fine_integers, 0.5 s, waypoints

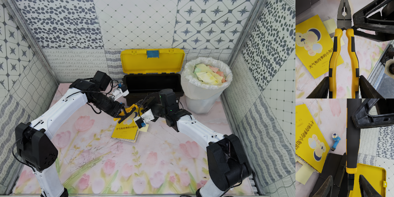R 392 -34 197, 50 74 -46, 32 33 89, 44. L 347 56 204, 3 -57 -82, -63 -65 43, 48. Camera -111 -64 884, 63 0 -78, 0 -100 0
39248,-3380,19694,8181,23367,14660,4375,34727,5641,20414,24205,-8400,3034,4763

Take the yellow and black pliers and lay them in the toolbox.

41051,-1984,19494,8321,23034,14673,3313,34763,5618,20406,24261,-8424,3072,3001
